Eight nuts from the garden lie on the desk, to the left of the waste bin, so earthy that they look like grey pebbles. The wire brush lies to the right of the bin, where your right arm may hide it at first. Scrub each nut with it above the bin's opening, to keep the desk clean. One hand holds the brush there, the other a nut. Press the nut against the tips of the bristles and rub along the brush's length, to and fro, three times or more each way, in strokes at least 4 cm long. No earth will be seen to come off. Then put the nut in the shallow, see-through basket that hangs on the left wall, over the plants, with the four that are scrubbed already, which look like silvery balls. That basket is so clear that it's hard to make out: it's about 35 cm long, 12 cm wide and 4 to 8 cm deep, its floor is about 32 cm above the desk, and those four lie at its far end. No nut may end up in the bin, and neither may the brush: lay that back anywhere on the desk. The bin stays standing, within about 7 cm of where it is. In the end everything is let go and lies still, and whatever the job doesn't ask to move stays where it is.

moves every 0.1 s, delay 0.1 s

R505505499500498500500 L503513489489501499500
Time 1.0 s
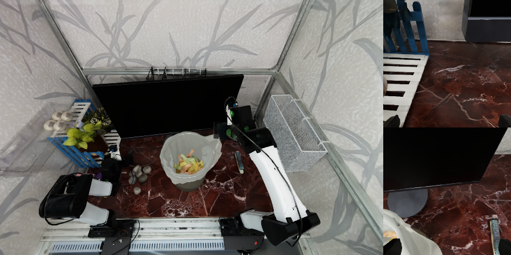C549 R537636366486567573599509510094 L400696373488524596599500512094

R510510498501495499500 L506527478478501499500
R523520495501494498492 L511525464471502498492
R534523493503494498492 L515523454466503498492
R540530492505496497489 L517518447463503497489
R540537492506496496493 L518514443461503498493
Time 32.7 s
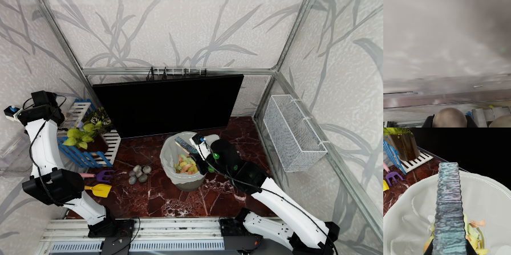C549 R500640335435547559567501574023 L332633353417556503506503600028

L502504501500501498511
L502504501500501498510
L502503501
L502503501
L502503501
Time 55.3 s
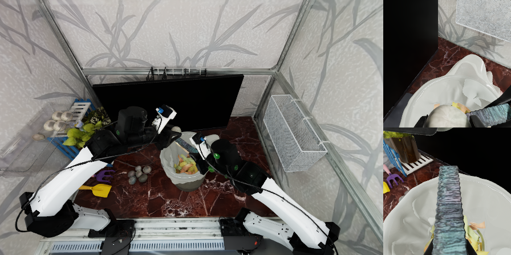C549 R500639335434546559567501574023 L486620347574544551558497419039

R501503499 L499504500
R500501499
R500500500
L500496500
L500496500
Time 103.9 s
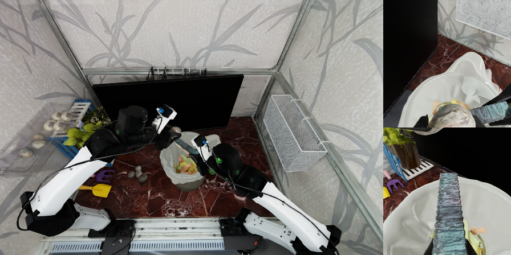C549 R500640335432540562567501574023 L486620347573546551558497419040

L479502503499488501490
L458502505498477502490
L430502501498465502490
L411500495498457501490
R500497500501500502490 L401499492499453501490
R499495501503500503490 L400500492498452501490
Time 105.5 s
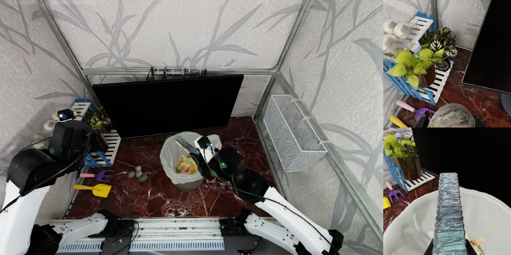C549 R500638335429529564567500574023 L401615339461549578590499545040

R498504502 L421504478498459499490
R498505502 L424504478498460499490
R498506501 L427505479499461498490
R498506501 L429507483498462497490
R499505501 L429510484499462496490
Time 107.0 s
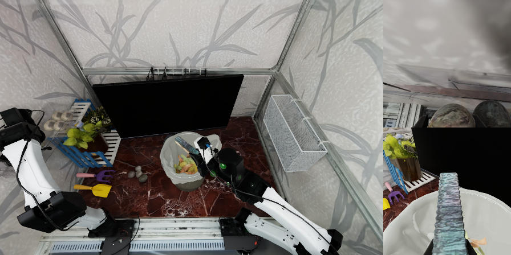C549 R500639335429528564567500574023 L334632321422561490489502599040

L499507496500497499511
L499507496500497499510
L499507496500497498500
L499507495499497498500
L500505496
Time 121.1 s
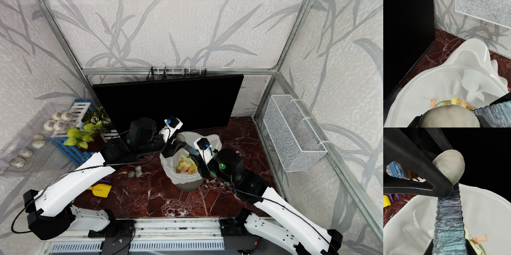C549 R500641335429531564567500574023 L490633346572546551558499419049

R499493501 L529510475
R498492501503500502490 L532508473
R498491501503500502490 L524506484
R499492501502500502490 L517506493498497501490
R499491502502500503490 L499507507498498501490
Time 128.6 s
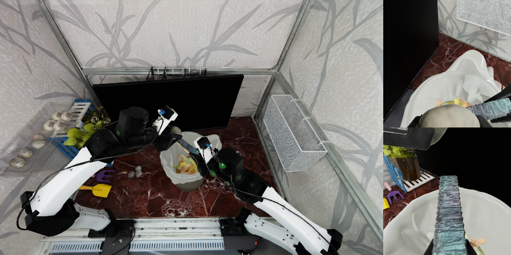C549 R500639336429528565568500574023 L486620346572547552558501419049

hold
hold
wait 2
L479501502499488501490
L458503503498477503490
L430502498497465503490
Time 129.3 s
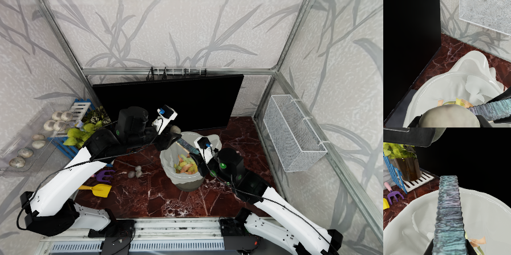C549 R500639336429528565568500574023 L483620347567547557564502423049

L410502492496457503490
L401501489496454502490
L400504489496453502490
L404510491494453503490
L406512491494453503490
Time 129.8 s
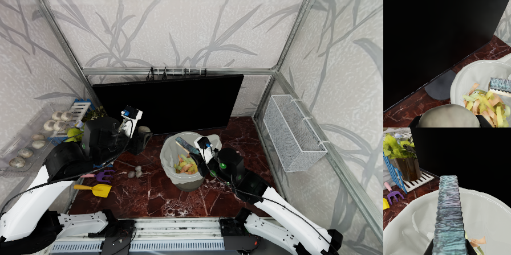C549 R500639336429528565568500574023 L451615342532548582593502463049

L407509492494454503490
L405504490496455501490
L404501490497455500490
L407501488497457500490
L410502489497458499490
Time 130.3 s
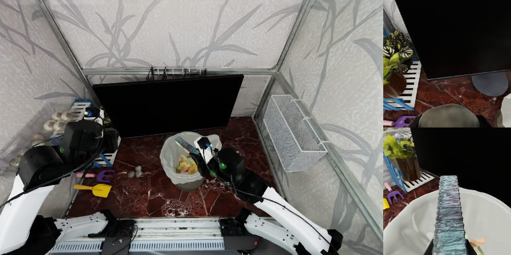C549 R500639336429528565568500574023 L421615341490551585599502511049

L413504491497459499490
L415505491497460499490
L418505492498461498490
L421506493498462497490
L422507496498463496490
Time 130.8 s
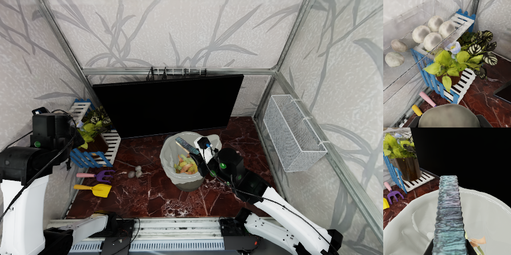C549 R500639336429528565568500574023 L383614336443553563574500567049

L424512500497465494490
L425516500497465492490
L436523501496472488490
L447528500497476485490
L468533498497486482490
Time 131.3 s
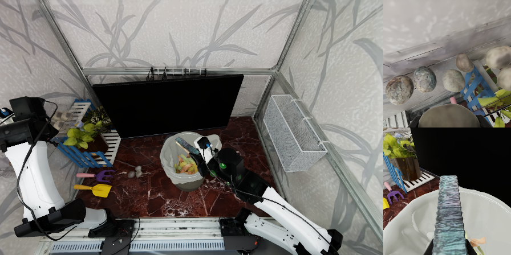C549 R500639336429528565568500574023 L350621337426562525534503594049

L484539497496493479490
L495537496496498480490
L497531496496498483490
L500520496498498489490
L501512496498498493490
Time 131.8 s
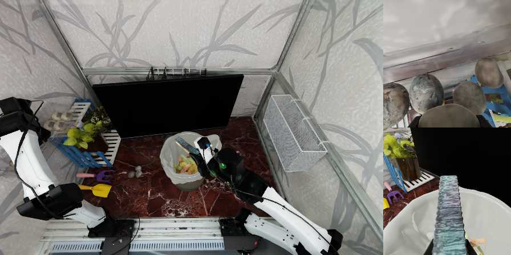C549 R500639336429528565568500574023 L341633338438577515526501597049

L503507494499498496514
L502506494499498497511
L502506494498498497510
L502506494498498497500
L502506493498498497500
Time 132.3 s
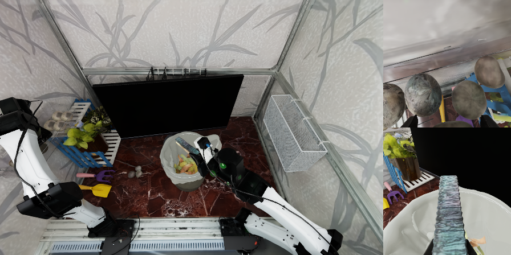C549 R500639336429528565568500574023 L341633338439578516526501597060

L502506494499498497500
L502505496
L502504497
L502503498
L501502499
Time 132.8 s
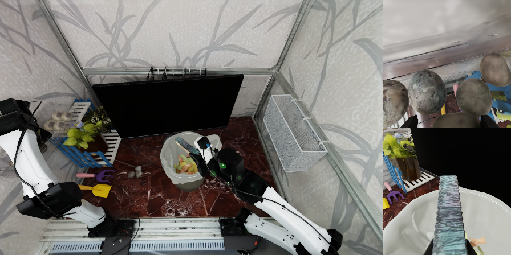C549 R500639336429528565568500574023 L342634336441579514524501597060

hold
hold
L499487498501498508500
L499473496502497516500
L511458494506497525500
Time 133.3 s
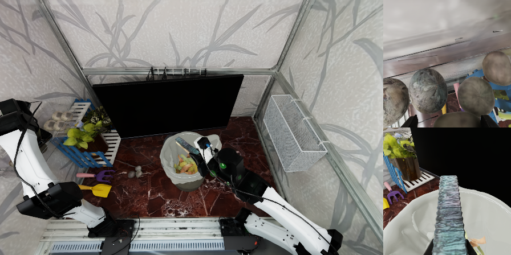C549 R500639336429528565568500574023 L342634336439578512523503597060

L523447493510498532500
L545469493511502526500
L558495494511504518500
L562524498507506508500
L560538503505506501500
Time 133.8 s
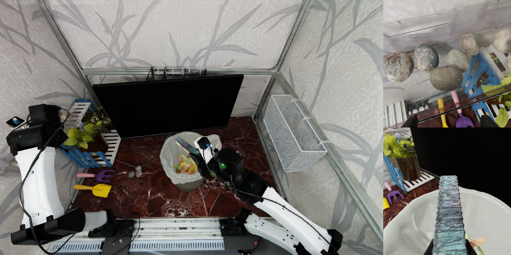C549 R500639336429528565568500574023 L361628334426562525534502594060

L556546508502506495500
L557551509500507492500
L556555510497507488500
L557557511496508485500
L556560514494508481500
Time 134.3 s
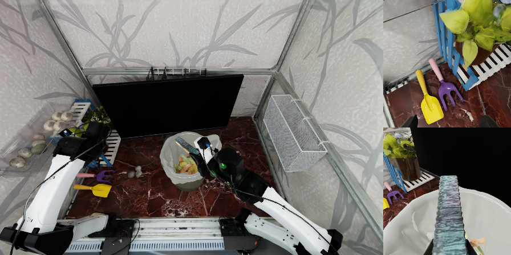C549 R500639336429528565568500574023 L389652339439571536551501586060

L558564519491509479500
L559566522490510478500
L560567523490511477500
L560568520490510478500
L559567518490510479500
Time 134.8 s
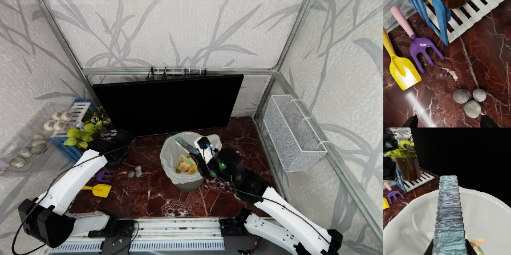C549 R500639336429528565568500574023 L409680344462588527561502579060

L554564513491509482500
L547561507493507485500
L535548501494506490500
L526538498495504494500
L516521501497503496500
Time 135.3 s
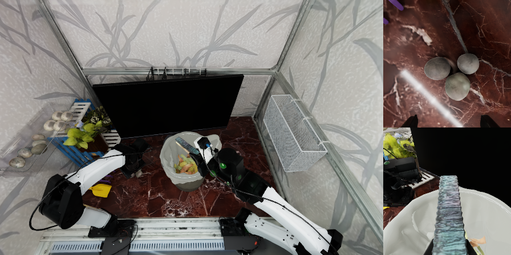C549 R500639336429528565568500574023 L423702344477596517568503573060

L510510502
L506503502
L503502500
L502502500
L502502499
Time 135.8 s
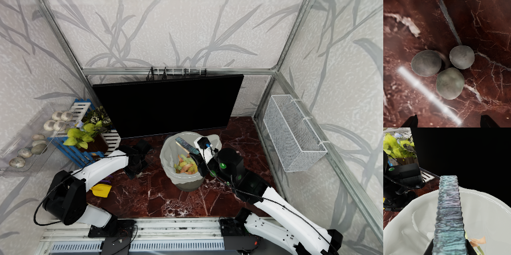C549 R500639336429528565568500574023 L426705345481597517569501573060

L502502499
L501501499
hold
hold
hold
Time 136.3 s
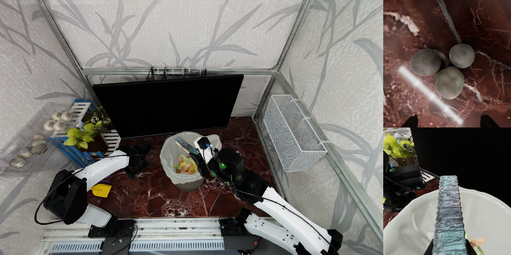C549 R500639336429528565568500574023 L426706345481597516569502572060

L497508504500494500495
L495517508501487499495
L492530510501484498495
L491538510501483498500
L492535508501488498500
L496529507502493498500
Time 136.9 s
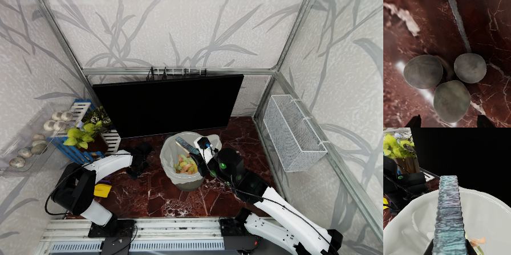C549 R500639336429528565568500574023 L424715346479597511560504580054

L497516509503496498500
L496509510503497499500
L496504508502497499500
L497502505
L497500503
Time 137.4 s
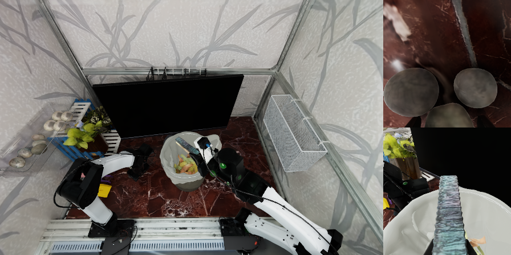C549 R500639336429528565568500574023 L424721348479597512557502582054

L497500502
L497500502
L497500502
L498500501
hold
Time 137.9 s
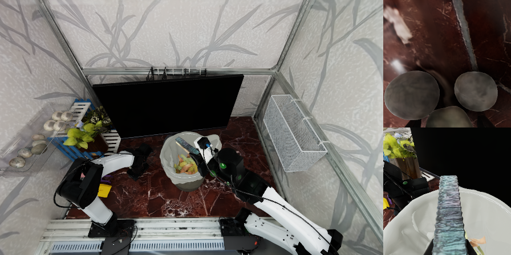C549 R500639336429528565568500574023 L423721348479597512556502583054

hold
hold
L500500500500500500460
L500500500500500500460
L500500500500500500463
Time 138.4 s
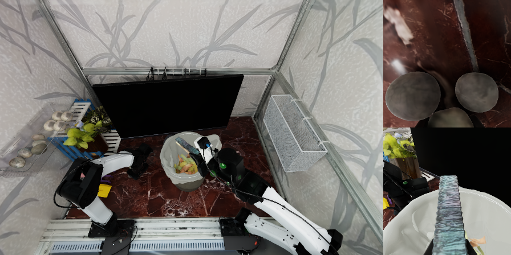C549 R500639336429528565568500574023 L423721348479597512556502583038

L500500501500500500463
L500500500500500500463
L498488493499505503490
L496476486498510506490
L497454484500520508490
L497436485502528509490
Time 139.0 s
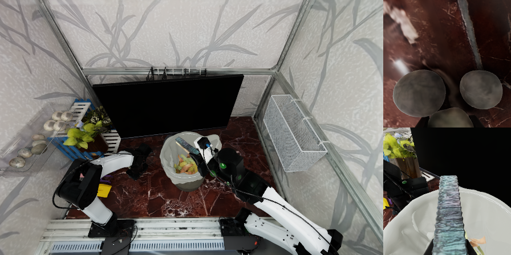C549 R500639336429528565568500574023 L422719346479597511559504581038

L499421491504537509490
L498415495505542509490
L497415496505546509490
L497417496504548508490
L498418496505549507490
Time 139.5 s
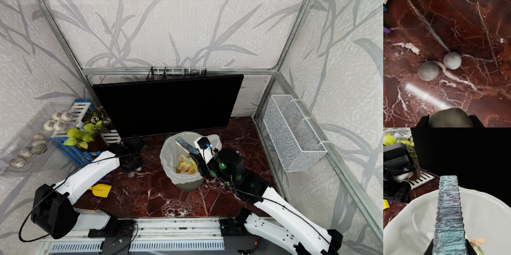C549 R500639336429528565568500574023 L424689346483594530587500549038

L501419497505549505490
L506420496507549503490
L511421495509548501490
L520423494511547499490
L527425494513546497490
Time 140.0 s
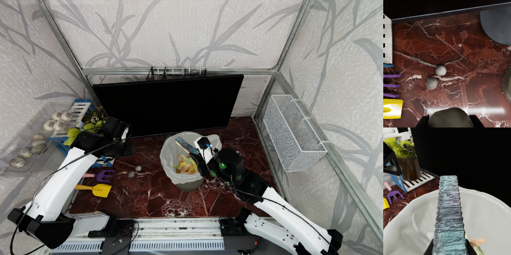C549 R500639336429528565568500574023 L426655349502589546600499497038

L541430496515543495490
L550435497517541494490
L563442496519536491490
L573445495521532489490
L581453494521526486490
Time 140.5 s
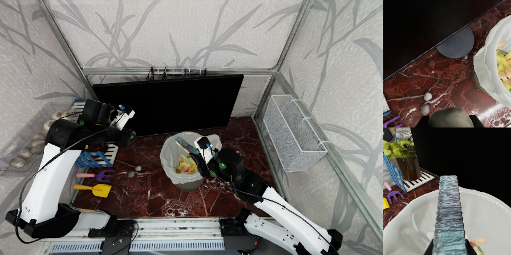C549 R500639336429528565568500574023 L441629349532577555588497452038

L586455497523522483490
L588460497522519480490
L588463498521517479490
L581470500518514480490
L575474502516512480490
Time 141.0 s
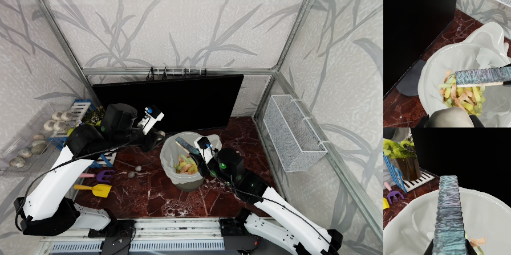C549 R500639336429528565568500574023 L478621343563559551565497424038

L557486506513507483490
L542494508510504486490
L527499508507502490490
L518499507506501492490
L513492504506501492490
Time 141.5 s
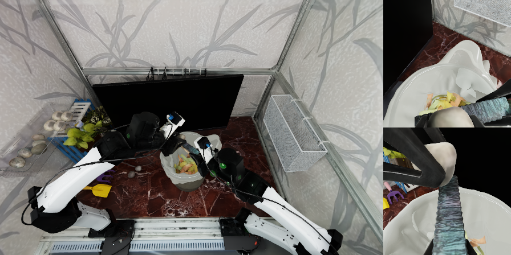C549 R500639336429528565568500574023 L491627344569553549559497419038

L510487502505501493490
L508481501506501492490
L507479500506500492490
L507480500506500492490
L506481500505501493490
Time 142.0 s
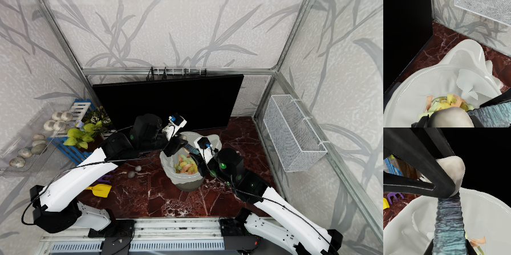C549 R500639336429528565568500574023 L493629345570552549559497419038

L505483499504501494490
L502486499503500495490
L501489499503500496490
L500491498502500497490
L499495499
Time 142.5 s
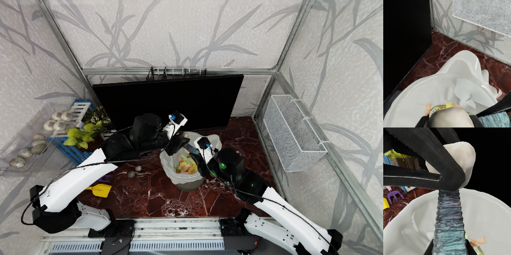C549 R500639336429528565568500574023 L494625345572547551559497419038

hold
L499503500
L500504500
L500504500
L500503500
L500503500
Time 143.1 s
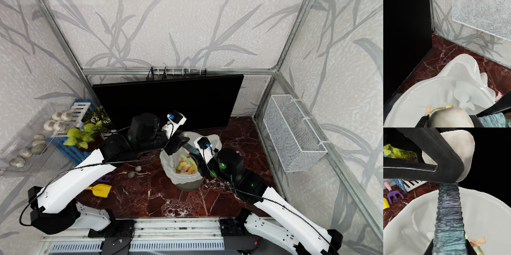C549 R500639336429528565568500574023 L494624345573545551559497419038

L500502500
L500502500
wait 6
L494508505
L487514510
L485517511
L486510511
L495504504504503497490
L499507499504503498490
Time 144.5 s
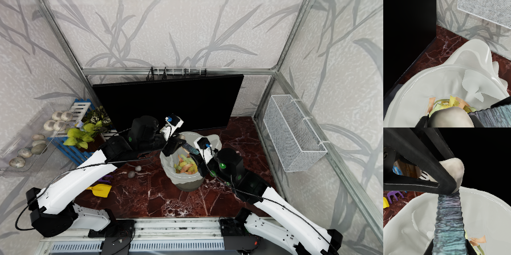C549 R500639335429529565568500574023 L490632347571549550560495420038

R500498500 L512510489503502499490
R499497500 L523512480
R499495500 L531510474
R499493501 L534508472
R499493501502500503490 L525506482
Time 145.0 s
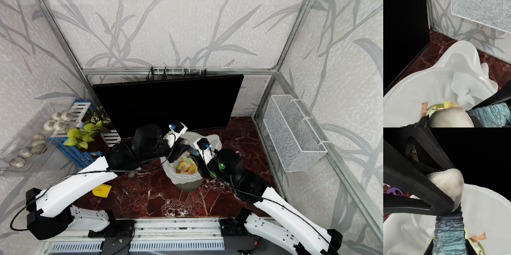C549 R500641335430531564568500574023 L496633341573545552558498419038

R499493501502500503490 L518505491
R499492501502500503490 L500508506497500502490
R499494500 L485512516497501502490
R499495500 L477514521497501503490
R499496500 L471515524498501504490
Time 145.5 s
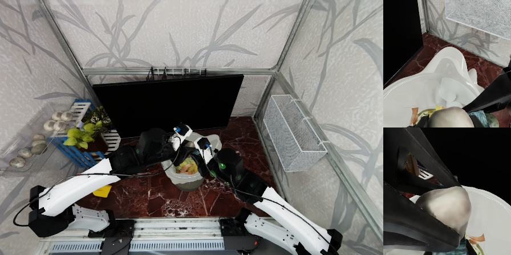C549 R500640336430529565568500573023 L499632340575542551558496419038

R500498499 L472516522499501506490
L474517519498501506490
L480516514498502507490
R501501498 L483514510498502507490
R501501499 L499515496498502507490
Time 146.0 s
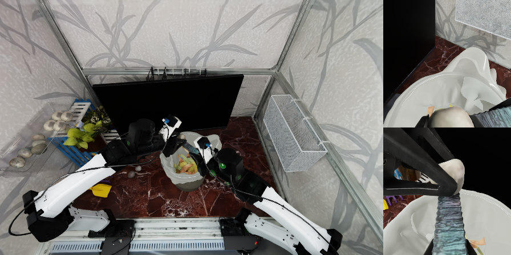C549 R500639336429528565568500573023 L490631348575541551558495419038

L512516484498501506490
L521516477498500506490
L527515473497500505490
L526515476496500505490
R498499501 L524515481496500505490
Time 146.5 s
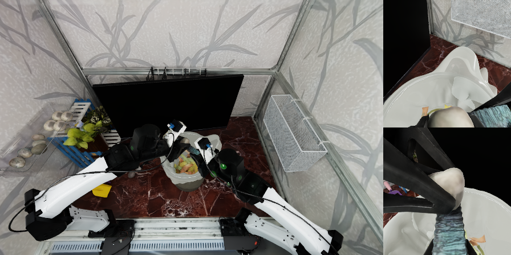C549 R501640335430529565568500574023 L497632341574541553558498419038

R498499502 L518512488496500505490
R498498502 L512510491496500504490
R498498502 L496513504496500504490
R498499501 L482517514496501504490
L475518520496502505490
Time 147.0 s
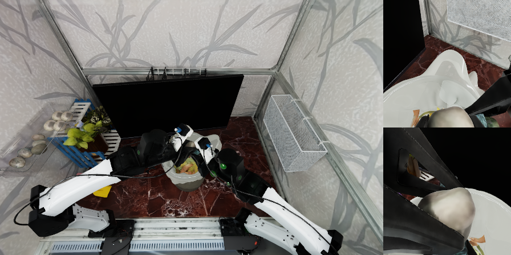C549 R500639336430528565568500573023 L501631339574542553559498419038

L470518523497501505490
R502498498 L472516521498501506490
R502499498 L475517517498502506490
R502500498 L480515512498502506490
R502500498 L483513509498502506490
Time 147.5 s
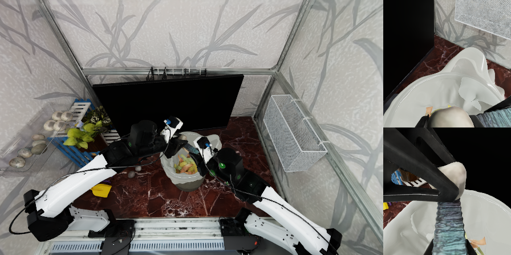C549 R500639336430528565568500573023 L492632347575541552559495420038

R502500499 L499514495498502506490
L512515484498501506490
L521515477498500506490
L526514473498501506490
R498500502 L525514476496501505490
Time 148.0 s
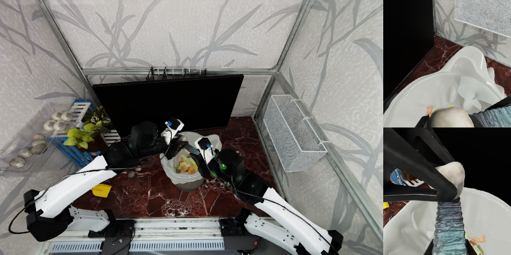C549 R501639335430529565568500573023 L495632343574541553559498419038

R498499502 L524514480496500504490
R498498502 L518512487496500504490
R498499502 L513511490496500504490
R498498502 L498513504496501504490
R498499501 L484517514496501505490
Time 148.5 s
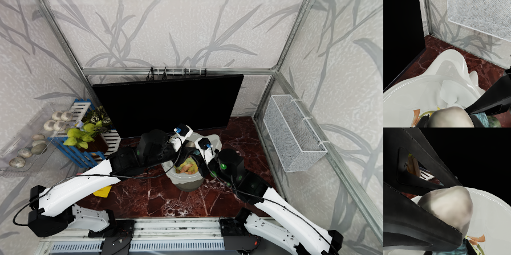C549 R501639335430529565568500573023 L501631338573541554560498420038

L476517520496502505490
L470518523496502505490
L471517521497502506490
R502500498 L474517517498502506490
R502501498 L480515511498502507490
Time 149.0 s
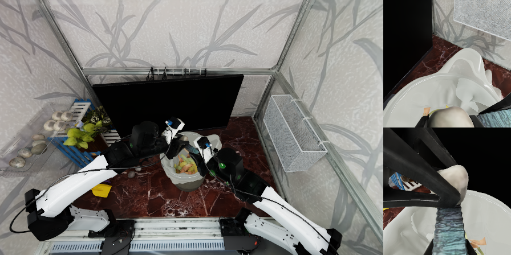C549 R500639336429528565568500573023 L493631346575541552559495420038

R502501499 L484513508498502507490
R502501499 L499514495498502506490
L512515484498501506490
L521514477498500506490
L526514473498500505490
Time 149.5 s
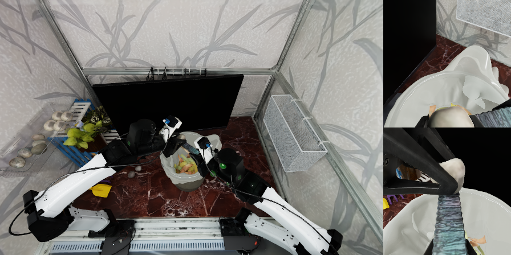C549 R501639335429529565568500574023 L493632346574542553559498420038

R498500502 L526514475496501504490
R498499503 L524514480496500504490
R497499503 L518512487496500504490
R497498503 L514510491496501504490
R497498502 L497513504496501504490
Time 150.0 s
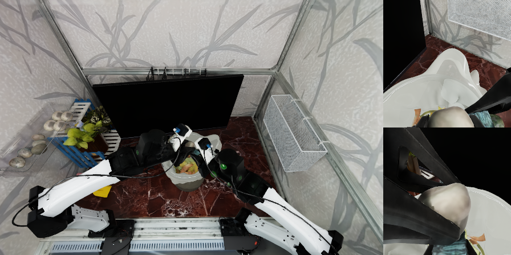C549 R501640335430529565568500573023 L500631339573541554560498420038

R499499501 L484516514496501505490
L476517519496502505490
L470518523496502505490
L470518521497502506490
R501501498 L474518517498502507490
